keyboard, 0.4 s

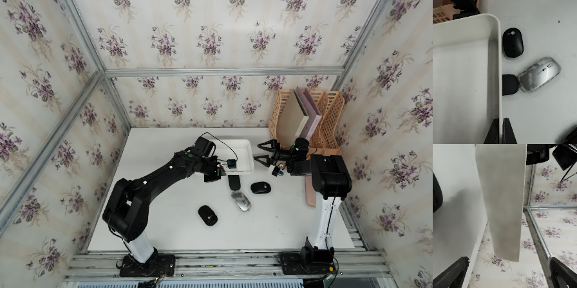R 199 739 566, -99 0 13, 0 -100 1, 90. L 33 738 451, 63 75 20, 2 25 -97, 2. Camera 895, 0 77 64, 100 0 0

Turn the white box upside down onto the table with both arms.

L> x2
